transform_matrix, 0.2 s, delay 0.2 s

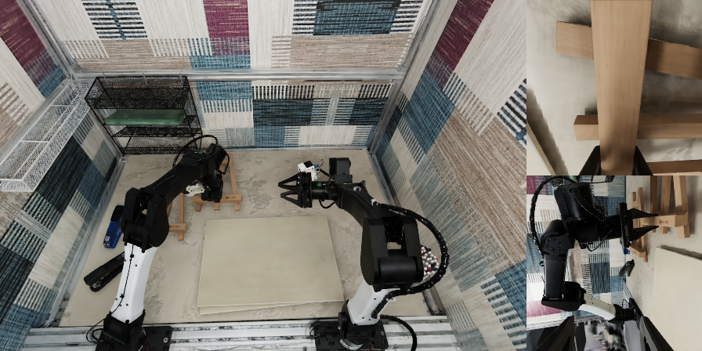R 373 -135 202, 17 97 -19, -6 -18 -98, 54. L 457 106 52, 12 -7 -99, 99 -3 12, 23. Camera -114 -63 879, 63 -1 -78, -2 -100 -1
right matrix: 0.984 -0.058 0.167 0.373 -0.175 -0.185 0.967 -0.135 -0.025 -0.981 -0.192 0.202; gripper: 0.054
left matrix: 0.039 0.992 0.119 0.457 0.997 -0.032 -0.065 0.106 -0.061 0.121 -0.991 0.052; gripper: 0.023

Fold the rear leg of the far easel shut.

right matrix: 0.984 -0.055 0.168 0.373 -0.175 -0.186 0.967 -0.135 -0.022 -0.981 -0.193 0.202; gripper: 0.055
left matrix: 0.028 0.998 0.047 0.439 1.000 -0.028 -0.003 0.120 -0.001 0.047 -0.999 0.042; gripper: 0.048
